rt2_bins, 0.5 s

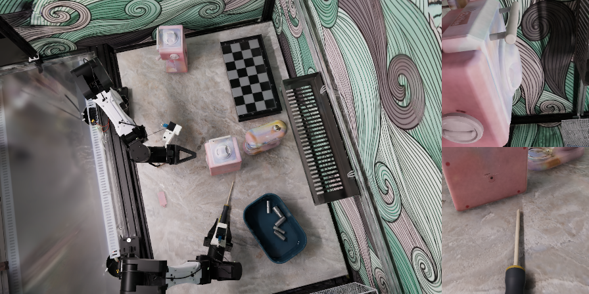R 355 -198 83, 32 88 -34, 94 -35 -2, 39. L 280 40 201, 99 -12 -9, 7 -16 98, 28. Camera 343 -236 1417, 3 23 -97, 99 -13 0

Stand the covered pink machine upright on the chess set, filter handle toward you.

0 128 128 128 128 128 128 145 143 148 153 172 165 91 181
